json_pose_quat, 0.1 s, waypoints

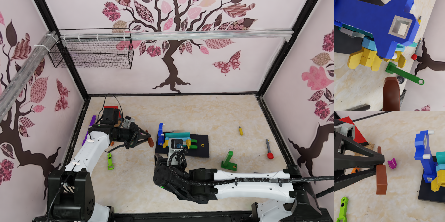R 196 73 234, 83 35 -43, 18 -91 -38, 49. L 315 144 184, 22 -82 -53, 30 -46 84, 13. Camera -126 64 894, 64 -1 -77, -3 -100 0
{"right": {"position": [0.196, 0.073, 0.234], "rotation": [0.215, -0.845, 0.016, -0.489], "gripper": 0.049}, "left": {"position": [0.315, 0.144, 0.184], "rotation": [0.486, 0.853, 0.188, 0.021], "gripper": 0.013}}

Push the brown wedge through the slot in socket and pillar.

{"right": {"position": [0.197, 0.075, 0.241], "rotation": [0.229, -0.830, 0.040, -0.507], "gripper": 0.050}, "left": {"position": [0.308, 0.131, 0.208], "rotation": [0.525, 0.836, 0.157, 0.022], "gripper": 0.000}}
